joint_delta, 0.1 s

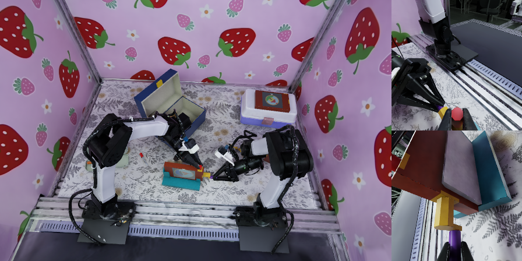R joints 10 100 34 -44 -67 -61, 144 -123 59, -28 88 -38, 70 -7 -71, 12. L joints -41 112 73 -50 74 89, 156 -47 145, -64 -72 -27, -75 66 0, 11. Camera -194 -42 911, 56 1 -83, 4 -100 1

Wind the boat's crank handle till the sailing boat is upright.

R516464464490501534497 L503513490485447506489
